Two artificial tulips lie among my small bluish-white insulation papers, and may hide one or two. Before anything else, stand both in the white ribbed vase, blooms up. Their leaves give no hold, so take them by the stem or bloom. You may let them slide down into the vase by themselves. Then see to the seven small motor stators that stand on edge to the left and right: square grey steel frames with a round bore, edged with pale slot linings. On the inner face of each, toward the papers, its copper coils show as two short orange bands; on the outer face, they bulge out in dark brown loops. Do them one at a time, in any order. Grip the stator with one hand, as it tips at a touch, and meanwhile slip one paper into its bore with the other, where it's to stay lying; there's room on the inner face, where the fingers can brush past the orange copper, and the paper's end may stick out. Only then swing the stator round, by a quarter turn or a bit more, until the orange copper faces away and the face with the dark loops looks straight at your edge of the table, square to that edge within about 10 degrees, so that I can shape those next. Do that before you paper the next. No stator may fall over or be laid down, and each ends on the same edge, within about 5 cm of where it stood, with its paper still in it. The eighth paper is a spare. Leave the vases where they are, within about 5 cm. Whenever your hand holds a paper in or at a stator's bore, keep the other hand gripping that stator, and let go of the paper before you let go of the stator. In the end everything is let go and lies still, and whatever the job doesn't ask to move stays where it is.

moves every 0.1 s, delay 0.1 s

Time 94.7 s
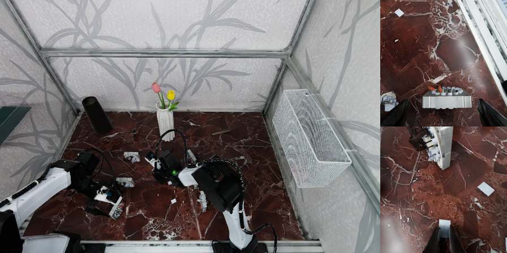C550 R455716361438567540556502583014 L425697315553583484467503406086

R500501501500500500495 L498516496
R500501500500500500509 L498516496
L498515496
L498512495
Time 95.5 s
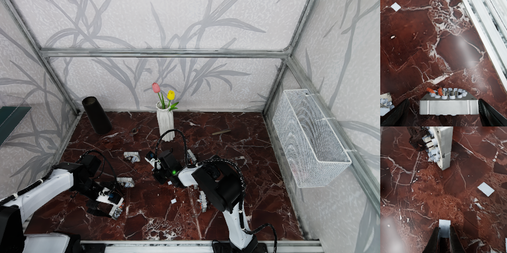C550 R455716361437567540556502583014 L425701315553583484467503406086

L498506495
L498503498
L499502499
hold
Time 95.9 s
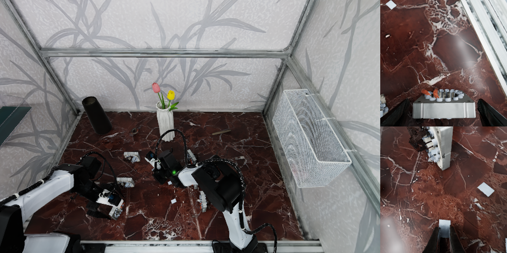C550 R455716361437567541556502583014 L425702314553583483466502406086

hold
hold
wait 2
R500486499 L500500500500500500460
R500471499 L500500500500500500460
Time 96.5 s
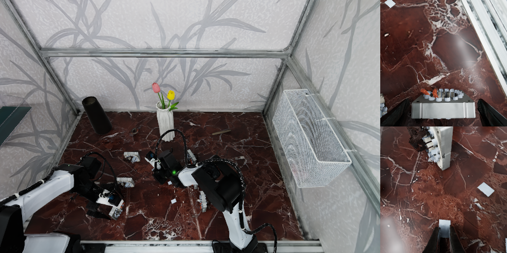C550 R455716361437567541556502583014 L425702314552583483467502406069

R501468499 L500500500500500500460
R496461488498501504500 L500500501501500500460
R488454480497502510500 L500500501501500500460
R484451478497503514500 L500500500500500500460
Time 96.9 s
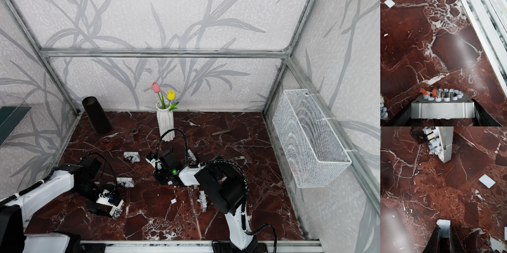C550 R457715358440571537556504583014 L425702314552583483467501406067

R481455469496503517500
R480461466494504519500
R480463465494505520500
R476461466494505523500
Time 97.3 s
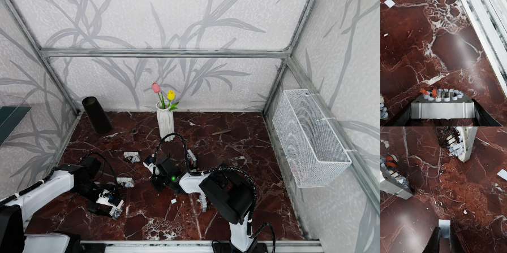C550 R454712344435569532558517580014 L425702314552583483467501406067

R473456467495506525500
R473455471496506526500
R473457470495507526500 L500494500
R473459471495507527500 L500488501
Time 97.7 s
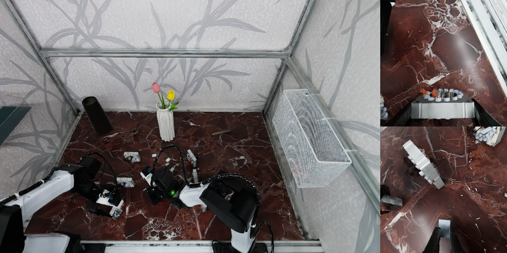C550 R449710330428563528557532576014 L425702314552583483467501406067

R474460472495508527500 L500484501
R473461472495508528500 L500484500
R473461475496508527500 L501485501
R475463478496507526500 L503486502
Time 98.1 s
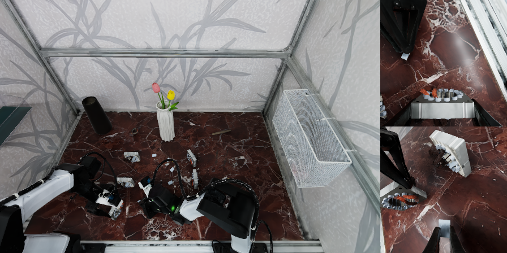C550 R445710319421556526555544571014 L424702313550584482466500406067

R478468484496507523500 L504486503502500497490
R479473491497507520500 L504486504502500497490
R478474496498506518500 L504486504502500497490
R478474498499505516500 L504487503502500497490
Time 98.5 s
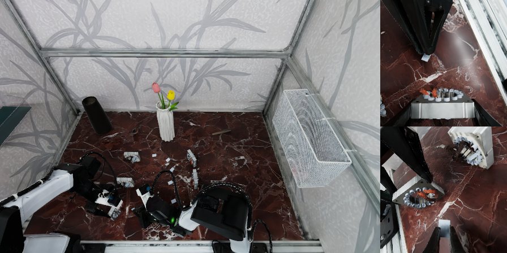C550 R441709311416548527552555566014 L424701313550585482466500406067

R480474499500504515500 L504492501501500497490
R479472499501503515500 L503495499
R479471500501503515500 L503498499
R479471500501503515500 L503498500
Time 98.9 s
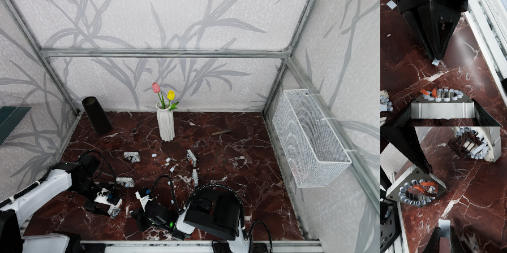C550 R439711309415546528552558563014 L424699314551584483467501406067

R478470500501503515500 L503499501
R478469501501502514500 L502499501
R480467503502502514500
R482466504502502513500
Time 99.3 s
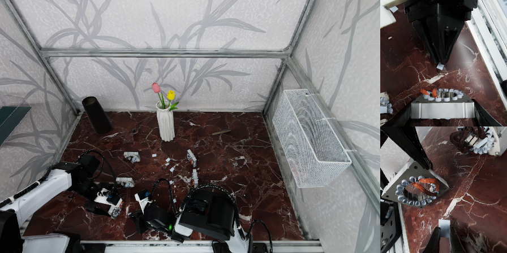C550 R437712308415544528551560561014 L425698314552583483467501406067

R483467504502502512500
R484469504502501512500
R484469503503501511500
R486472503503501510500
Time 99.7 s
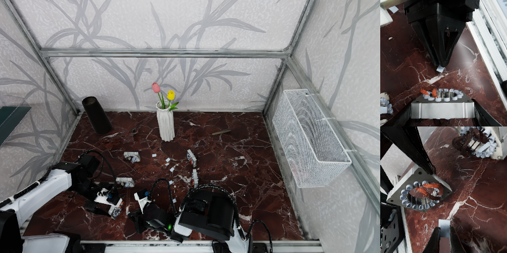C550 R436710308414541529550562561014 L425698314552583483467501406067

R491480502502501507500
R496487501501501505500
R499491501
R500494500
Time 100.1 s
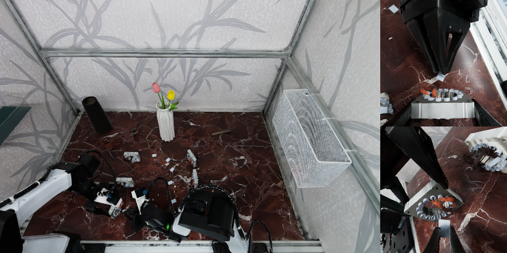C550 R433705309411535531546564562014 L425698314552583483467501406067

R500496500
R500497500
hold
hold
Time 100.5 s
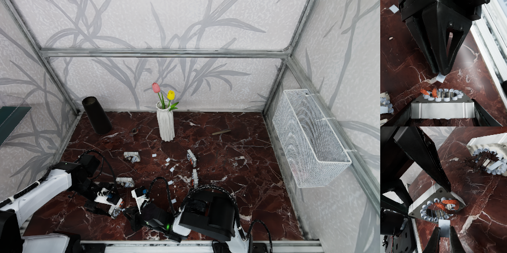C550 R433704309411534531546564562014 L425698314552583483467501406067

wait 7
R497504501
R493507502
R489508503
R487510504
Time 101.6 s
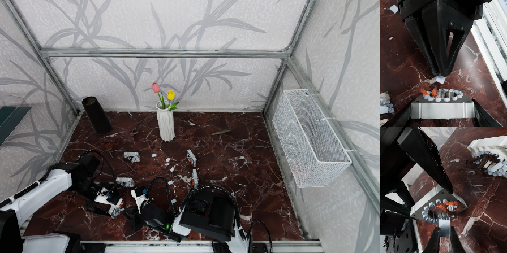C550 R431702310410532531544564562014 L425698314552583483467502406067

R492514503
R497515502499500497500
R500514501499500497500
R500513501499500497500
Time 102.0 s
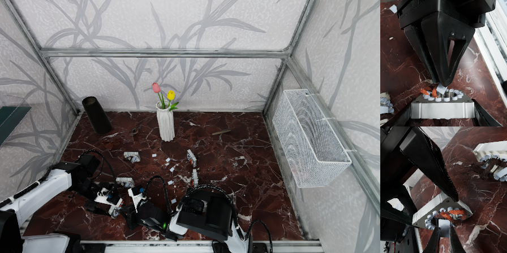C550 R429702310410531531544565562014 L425698314552583483467502406067

R500513501499500497500
R500514501499500497500
R496512503499500497500
R492508503
R490502503
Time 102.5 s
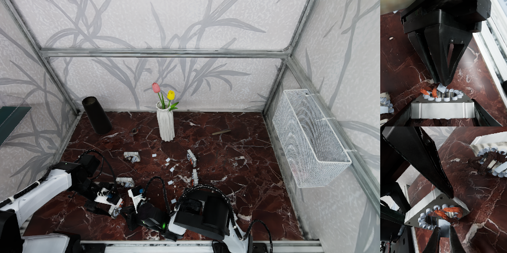C550 R429705310411533531545564562014 L425698314552583483467502406067

R494502501
R496505501
R495508501
R493507502
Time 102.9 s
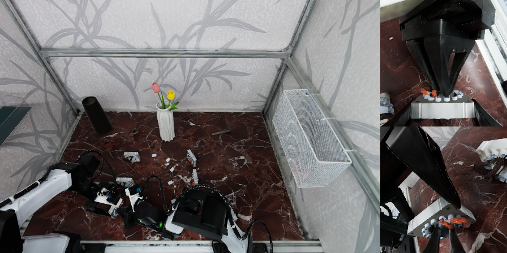C550 R425704311410532531544564562014 L425698314552583483467502406067

R493506502
R497505501
R498504500
R499503500
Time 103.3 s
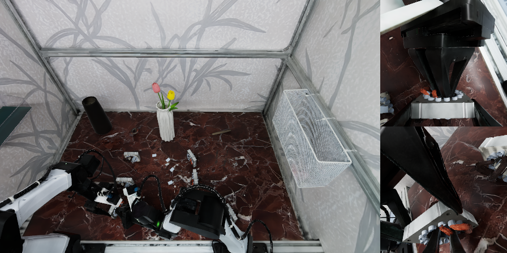C550 R424705312411533531545564562014 L425698314552584483467502406067

R500503500
R500502500
R500502500
R500502500
R500502500
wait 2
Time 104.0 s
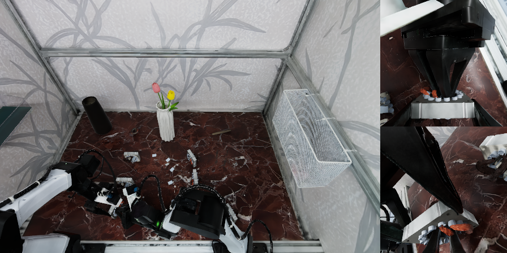C550 R424705311411534530545564562014 L425698314552584483467502406067

hold
hold
R500501501500500500514
R500501501500500500506
hold
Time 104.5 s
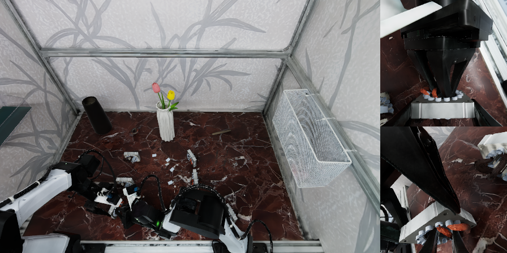C550 R424706312411534530546564562019 L425698314552584483467502406067

hold
R507499497
R513499495
R515499495
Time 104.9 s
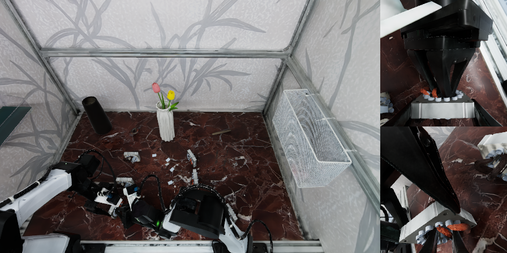C550 R424706312411534530545564562019 L425698314552584483467502406067

R517497494
R515491495
R512484495501500503500
R511480496502500504500
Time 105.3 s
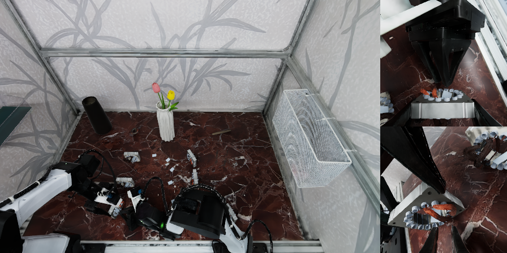C550 R429709310412538530548563561019 L425698314552584483467502406067

R510481496502500504500
R511482497502500504500
R511483497501500504500
R508483498501500504500
